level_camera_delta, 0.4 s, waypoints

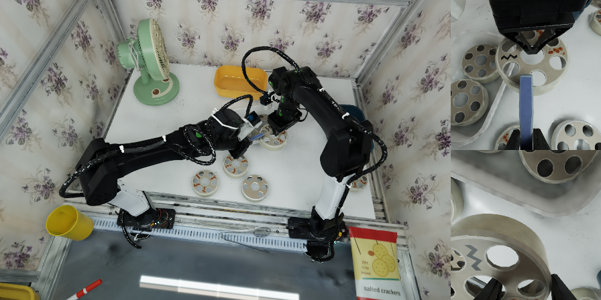R 201 740 497, 1 100 -2, 81 0 59, 40. L 79 709 432, 65 65 39, 51 0 -86, 10. Camera 894, 0 87 49, 100 0 0

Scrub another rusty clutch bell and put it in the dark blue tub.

R506499475501592499460 L515494495500503499490
